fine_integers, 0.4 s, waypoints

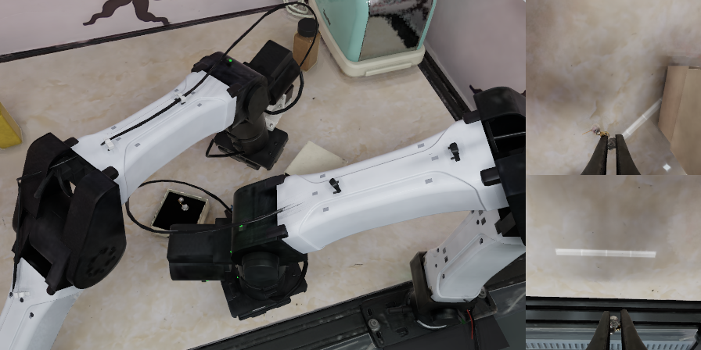R 74 -61 57, -1 -1 -100, 5 -100 1, 10. L 310 -124 56, 16 -17 -97, -73 -68 0, 10. Camera -107 -4 700, 50 -16 -85, -29 -96 0
7370,-6112,5722,31313,836,-94,1032,30989,-12351,5646,27796,-12098,3331,979

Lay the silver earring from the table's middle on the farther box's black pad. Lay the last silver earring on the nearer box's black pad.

7370,-6112,5722,31315,850,-90,458,28851,3956,7877,28852,-9508,3657,432
